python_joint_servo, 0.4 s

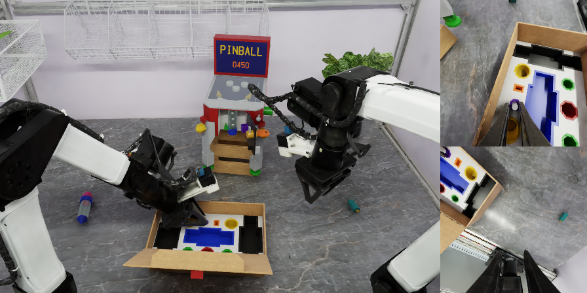R joints 32 73 68 -79 0 -4, 187 -190 165, 7 5 -100, 57 -82 0, 36. L joints -32 91 40 -6 32 41, 244 44 45, 10 -70 -71, -99 -13 -1, 14. Camera -357 22 678, 81 -3 -58, -4 -100 0
right.servo_j([0.557, 1.282, 1.185, -1.382, -0.001, -0.063])
right.gripper.move(0.036)
left.servo_j([-0.557, 1.592, 0.699, -0.097, 0.562, 0.715])
left.gripper.move(0.014)

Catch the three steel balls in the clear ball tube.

left.servo_j([-0.532, 1.428, 0.846, -0.415, 0.547, 0.681])
